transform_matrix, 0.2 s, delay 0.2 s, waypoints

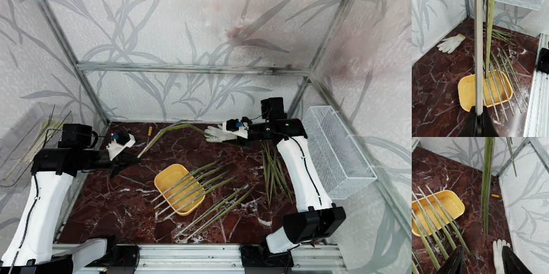R 337 -129 370, 29 81 -51, 90 -5 44, 44. L 244 185 340, 37 -75 -54, -89 -45 2, 6. Camera -109 -39 895, 64 -2 -77, 0 -100 3
right matrix: -0.330 0.897 0.295 0.337 0.585 -0.051 0.809 -0.129 0.741 0.439 -0.508 0.370; gripper: 0.044
left matrix: 0.262 -0.892 0.369 0.244 -0.477 -0.451 -0.754 0.185 0.839 0.021 -0.544 0.340; gripper: 0.006

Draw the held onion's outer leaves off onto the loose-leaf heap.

right matrix: -0.331 0.897 0.292 0.337 0.584 -0.047 0.810 -0.129 0.741 0.439 -0.509 0.371; gripper: 0.045
left matrix: 0.218 -0.905 0.365 0.241 -0.456 -0.425 -0.782 0.183 0.863 0.004 -0.505 0.350; gripper: 0.004
